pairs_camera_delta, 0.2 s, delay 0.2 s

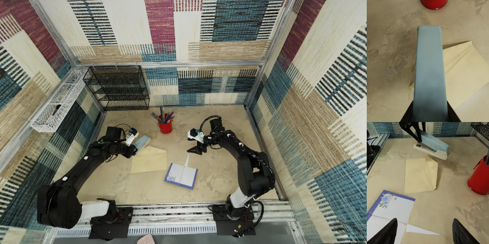R 35 127 861, -87 26 41, 7 -78 63, 69. L -284 154 883, 28 19 94, 86 37 -34, 33. Camera 906, -2 -63 -78

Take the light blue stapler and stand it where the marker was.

R: grip=+1 | L: position x=+89 y=-27 z=-15 rotation rx=+5.6 ry=+26.5 rz=+24.9 grip=-11
